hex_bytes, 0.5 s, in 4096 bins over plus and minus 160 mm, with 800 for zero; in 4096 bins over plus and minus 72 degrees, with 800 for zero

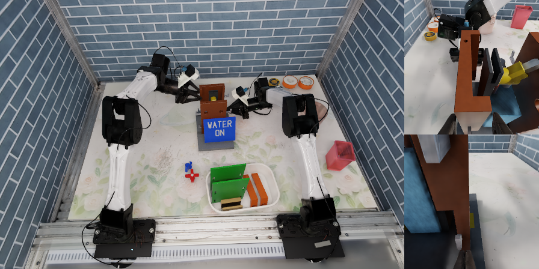R 97 801 687, -97 25 -7, -7 1 100, 0. L -30 679 669, 91 42 3, 5 -3 -100, 39. Camera 836, -2 82 57, 100 2 0

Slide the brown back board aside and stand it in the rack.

80A7E683F8048007FDFFF82D7F68597FA805806AAE
